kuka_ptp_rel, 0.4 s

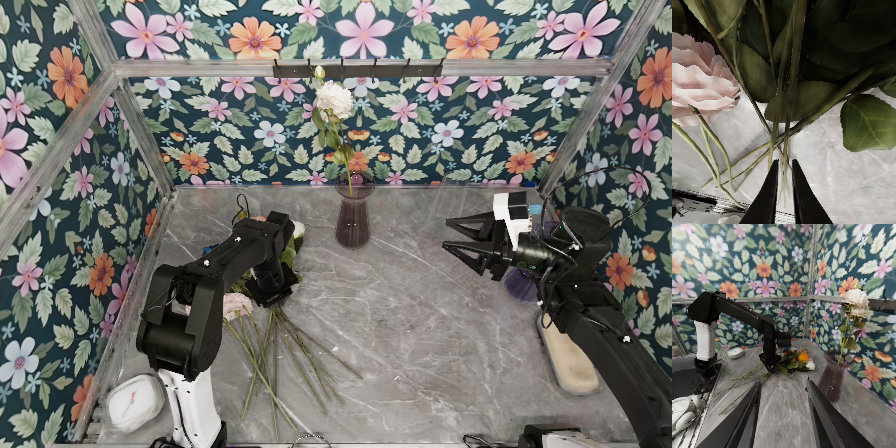R joints 3 66 51 18 -70 3, 292 -135 353, 30 95 0, 95 -30 -1, 47. L joints -16 109 79 -62 4 -52, 324 201 55, -5 -5 -100, 58 -82 1, 14. Camera -119 61 886, 63 0 -77, 0 -100 0

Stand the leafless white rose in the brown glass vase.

R: GRIP(45.5)
L: PTP_REL {A1 -0.02, A2 0.62, A3 -1.69, A4 2.23, A5 0.00, A6 -0.03}
L: GRIP(14.2)
